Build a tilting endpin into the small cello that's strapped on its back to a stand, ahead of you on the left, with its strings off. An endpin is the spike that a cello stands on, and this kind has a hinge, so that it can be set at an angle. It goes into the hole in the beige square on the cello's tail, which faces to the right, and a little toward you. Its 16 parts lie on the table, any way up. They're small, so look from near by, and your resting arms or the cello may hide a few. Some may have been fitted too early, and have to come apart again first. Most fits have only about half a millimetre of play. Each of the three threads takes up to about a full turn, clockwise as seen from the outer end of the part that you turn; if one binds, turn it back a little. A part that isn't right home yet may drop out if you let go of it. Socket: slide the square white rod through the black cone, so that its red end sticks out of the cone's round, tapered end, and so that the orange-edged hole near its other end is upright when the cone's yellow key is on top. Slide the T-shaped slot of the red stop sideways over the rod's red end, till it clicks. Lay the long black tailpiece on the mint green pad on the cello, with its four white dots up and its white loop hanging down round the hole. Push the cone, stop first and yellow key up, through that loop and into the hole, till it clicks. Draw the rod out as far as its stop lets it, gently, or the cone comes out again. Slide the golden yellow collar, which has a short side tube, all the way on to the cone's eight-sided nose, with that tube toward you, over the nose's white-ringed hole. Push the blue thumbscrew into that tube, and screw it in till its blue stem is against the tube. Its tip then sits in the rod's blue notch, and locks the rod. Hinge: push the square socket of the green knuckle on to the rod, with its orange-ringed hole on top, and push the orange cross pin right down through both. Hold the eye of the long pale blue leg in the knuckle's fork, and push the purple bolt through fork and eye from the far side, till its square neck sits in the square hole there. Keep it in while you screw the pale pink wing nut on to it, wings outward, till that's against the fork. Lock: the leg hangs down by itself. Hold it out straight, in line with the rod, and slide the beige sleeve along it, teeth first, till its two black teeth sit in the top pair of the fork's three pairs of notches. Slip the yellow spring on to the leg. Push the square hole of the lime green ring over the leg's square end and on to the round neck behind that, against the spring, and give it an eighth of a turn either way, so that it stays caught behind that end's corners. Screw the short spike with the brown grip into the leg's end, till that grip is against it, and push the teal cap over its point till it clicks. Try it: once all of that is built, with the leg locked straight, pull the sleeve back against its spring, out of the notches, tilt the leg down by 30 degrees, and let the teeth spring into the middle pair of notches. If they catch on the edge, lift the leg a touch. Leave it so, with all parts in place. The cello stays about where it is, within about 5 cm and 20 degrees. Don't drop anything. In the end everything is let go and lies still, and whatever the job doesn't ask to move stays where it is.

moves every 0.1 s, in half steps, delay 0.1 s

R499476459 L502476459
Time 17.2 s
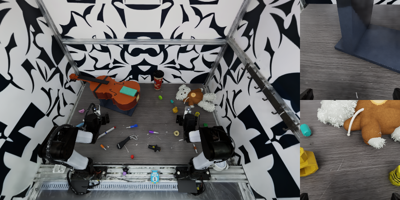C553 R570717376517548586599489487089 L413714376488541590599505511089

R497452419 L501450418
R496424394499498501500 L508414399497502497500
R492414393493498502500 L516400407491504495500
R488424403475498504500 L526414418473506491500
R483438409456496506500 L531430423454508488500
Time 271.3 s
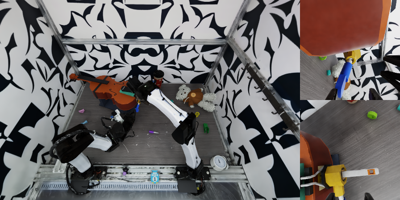C553 R495672380506581559585527455030 L478686365536500593522403491033

L511500521505498515500
L507514519502498513500
L507524519496498513500
L509526519496500513500
L511520521496500510500
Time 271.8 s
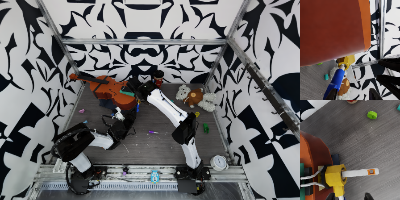C553 R495672380506581559585527455030 L480683368535497594524404488033

L509524517496500510500
L508530510495500512500
L506530505495502512500
L506528505495502512500
L506528505496500510467
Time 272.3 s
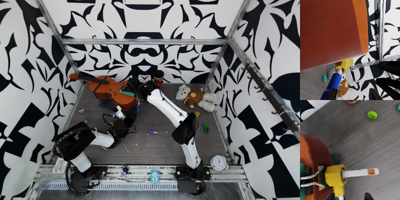C553 R495672380506581559585527455030 L480683369535496594524404487033

L504528504496500510467
L504524504496500510487
L501510501497500506500
hold
hold
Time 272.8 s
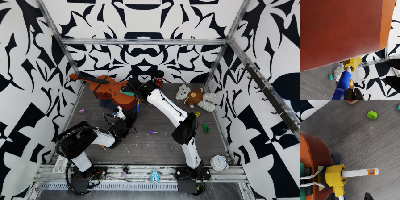C553 R495672380506581559585527455030 L481686370535500594528405489000

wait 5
L500496500
hold
hold
hold
hold
L500494494
L502492489
L499492480
L493496475
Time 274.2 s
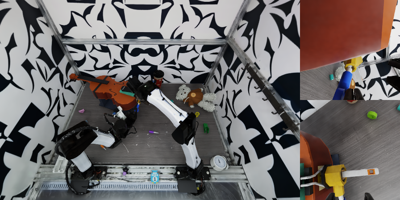C553 R495672380506581559585527455030 L481686370535500594529405489000

L490502472
L487512475
L488510478
L486506477
L486502474
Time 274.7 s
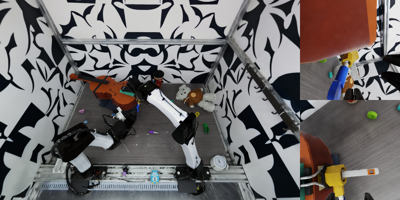C553 R495672380506581559585527455030 L480685367536500593528405489000

L485502475
L488504481
L489508488
L491510489
L492510490
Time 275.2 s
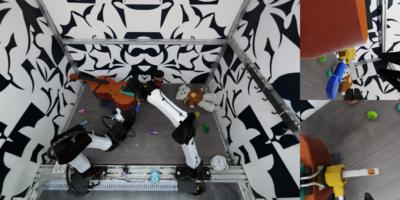C553 R495672380506581559585527455030 L480684365536499593528405488000

L492510490
L492510490
L494506492
L496502496
L499498499
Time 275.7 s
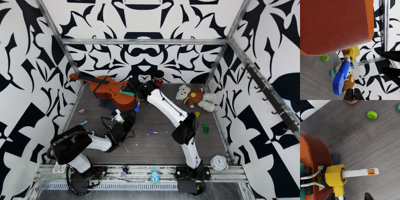C553 R495672380506581559585527455030 L479686363535501593529405490000

hold
hold
L501498499501502499540
L501500499500502500540
L500500500500502500540
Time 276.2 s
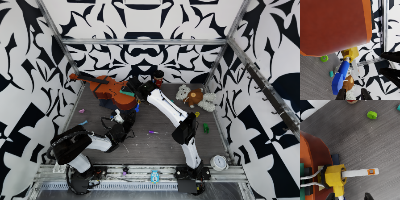C553 R495672380506581559585527455030 L478686363535500594528405489027

L501500501500502500528
L500500500500502500520
L500500500500502500507
hold
hold
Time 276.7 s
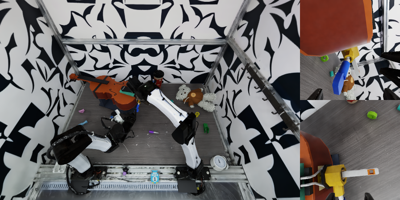C553 R495672380506581559585527455030 L478686363535500594528405489066

hold
hold
hold
hold
hold
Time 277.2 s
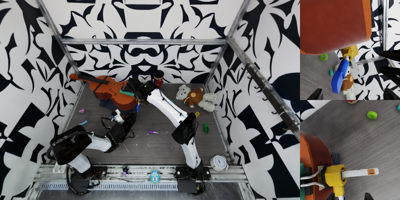C553 R495672380506581559585527455030 L479686363536500593528405489066

L508508500506490500500
L517514499511478497500
L519522503511472497500
L513514509512468495500
L496488523514472491500
L490480529511478491500
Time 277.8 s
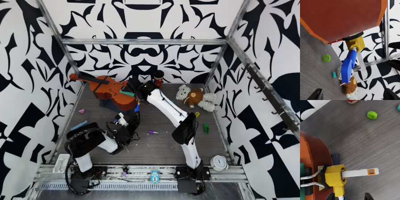C553 R495672380506581559585527455030 L483690362529496596530405487066

L490488529505486494500
L497498527501490499500
L499508528499492501500
L500512530497494503500
L503516527496494504500
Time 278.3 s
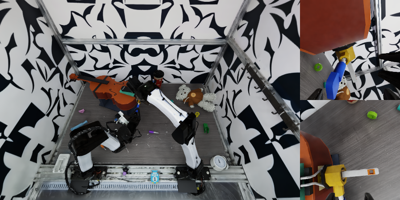C553 R495672380506581559585527455030 L482686365523490597526405484066

L503518524496496504500
L507522519495496506500
L505526515493498507500
L506524514493498507500
L505524512495498506500
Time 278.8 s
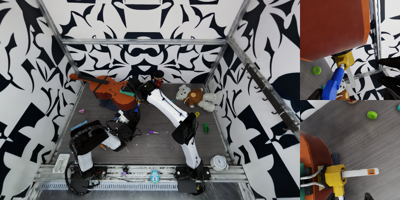C553 R495672380506581559585527455030 L482685367522489597525405484066

L505522512495498506500
L503520511496498504500
L502512507
L500506503
hold
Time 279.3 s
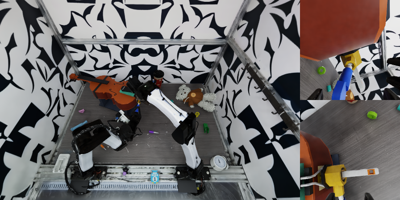C553 R495672380506581559585527455030 L483688369521492597528405486066

hold
hold
L500500500500500500495
L500498500500500500495
L500498500500500500494
L500498500500500500494
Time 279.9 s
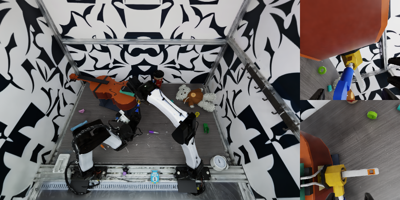C553 R495672380506581559585527455030 L483688369521492597528405486062

L500498500500500500494
L500498500500500500494
L500498500501500499494
L500498500501500499494
L500498500501500499494
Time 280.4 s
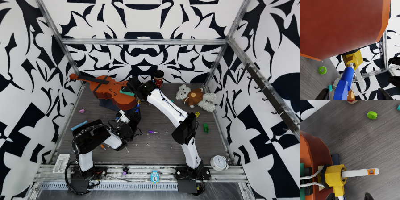C553 R495672380506581559585527455030 L483688369521492597529405486051

L500498500501500499494
L500498500501500499494
L500498500501500499494
L500498500501500499494
L500498500500500500494
